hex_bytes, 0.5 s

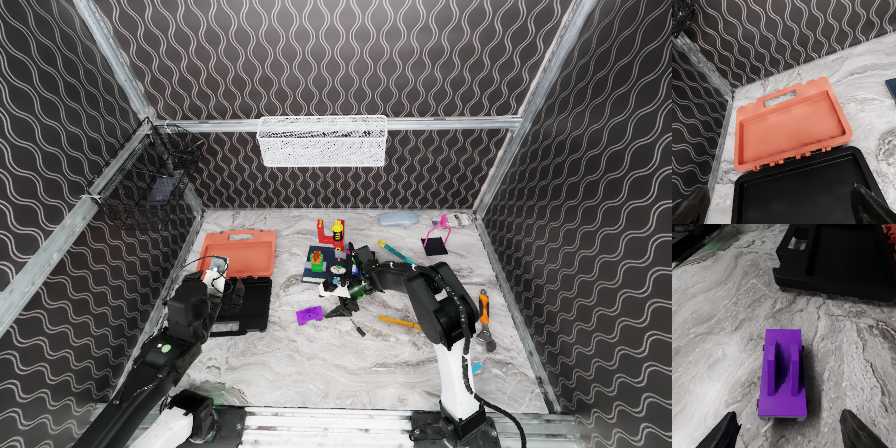R -51 819 389, -85 49 -21, -26 -3 97, 66. L -320 648 384, -9 39 92, 93 36 -6, 94. Camera 870, -2 75 66, 100 3 0

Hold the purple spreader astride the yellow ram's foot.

7C37FC8988058008084D680080080080080080001E
